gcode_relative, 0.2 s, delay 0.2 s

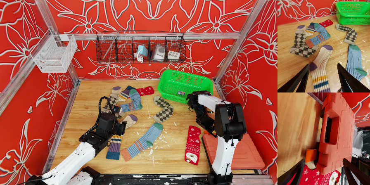R 259 -349 67, -45 -49 -75, -80 -15 58, 92. L 288 180 137, 76 -27 -59, -34 -94 0, 70. Camera -133 65 875, 65 1 -76, 0 -100 -1

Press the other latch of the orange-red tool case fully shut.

T1 G91 G1 X-3.0 Y-0.3 Z-4.9 A-0.2 B0.7 C0.0 S91.7
T2 G91 G1 X0.0 Y0.0 Z0.0 A0.0 B0.0 C0.0 S70.5
